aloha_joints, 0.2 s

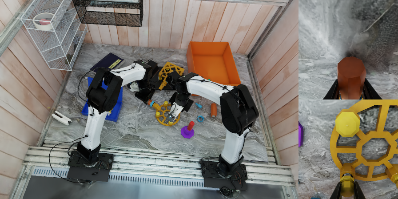R joints 38 110 77 -57 3 -114, 281 -100 48, 3 -3 -100, 50 87 -1, 18. L joints -30 124 93 -59 11 -90, 336 70 24, -9 -14 -99, 86 -51 -1, 30. Camera -186 33 894, 52 3 -85, 7 -100 1
[-0.529, 2.170, 1.620, -1.029, 0.185, -1.579, 0.33, 0.665, 1.914, 1.347, -0.996, 0.049, -1.981, 0.20]

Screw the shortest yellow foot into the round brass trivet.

[-0.528, 2.170, 1.620, -1.030, 0.185, -1.579, 0.00, 0.705, 1.939, 1.332, -0.966, 0.129, -1.972, 0.13]
